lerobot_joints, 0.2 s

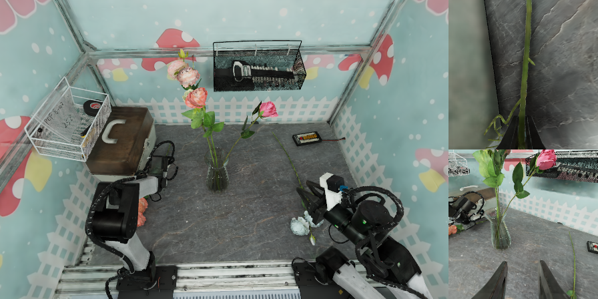R joints 31 17 41 -34 -3 -1, 176 -197 313, 83 53 -18, 54 -84 -1, 33. L joints -5 99 46 -7 -25 24, 374 346 26, 48 39 -78, -21 -82 -54, 5. Camera -126 52 889, 61 -2 -79, -2 -100 1
{"right_j1.pos": 31.0, "right_j2.pos": 17.1, "right_j3.pos": 41.4, "right_j4.pos": -34.2, "right_j5.pos": -2.7, "right_j6.pos": -0.8, "right_grip.pos": 35, "left_j1.pos": -5.0, "left_j2.pos": 98.7, "left_j3.pos": 46.0, "left_j4.pos": -6.9, "left_j5.pos": -25.5, "left_j6.pos": 23.7, "left_grip.pos": 6}

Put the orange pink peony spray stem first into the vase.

{"right_j1.pos": 31.0, "right_j2.pos": 17.1, "right_j3.pos": 41.4, "right_j4.pos": -34.2, "right_j5.pos": -2.7, "right_j6.pos": -0.8, "right_grip.pos": 37, "left_j1.pos": -7.0, "left_j2.pos": 87.0, "left_j3.pos": 51.0, "left_j4.pos": -26.2, "left_j5.pos": -28.2, "left_j6.pos": 26.0, "left_grip.pos": 0}
